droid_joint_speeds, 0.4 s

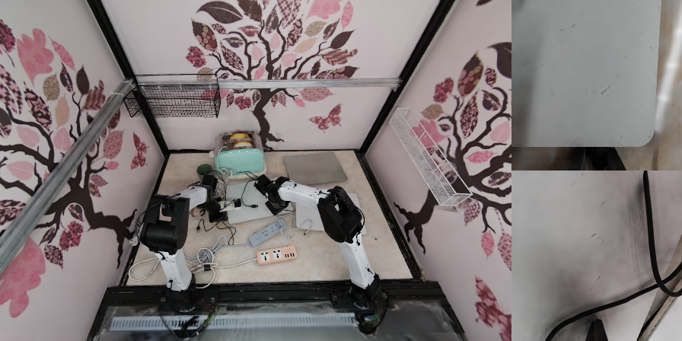R joints 42 127 96 -54 22 9, 368 -56 29, 30 -22 -93, 48 -81 35, 0. L joints -8 107 61 -38 19 70, 323 204 14, 6 -33 -94, -98 -19 0, 16. Camera -123 63 877, 64 -1 -77, -2 -100 -1

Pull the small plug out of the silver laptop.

[0.00, -0.01, -0.01, 0.00, 0.00, 0.00, 1.00, 0.00, -0.01, -0.01, 0.01, 0.00, -0.01, 0.96]
